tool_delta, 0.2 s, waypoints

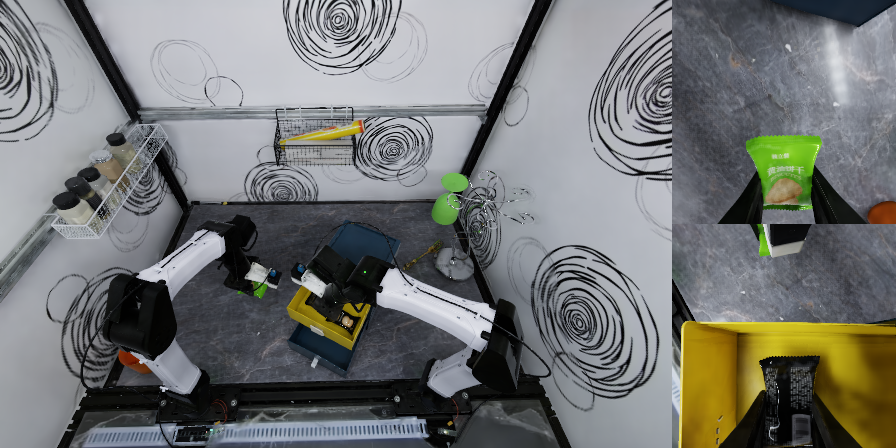R -29 689 345, -38 89 24, 47 -4 88, 36. L -239 768 431, 16 99 -5, -24 -1 -97, 39. Camera 884, 1 74 67, 100 -1 0

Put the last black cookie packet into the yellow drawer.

R500502522498504501498 L500500500500500500498
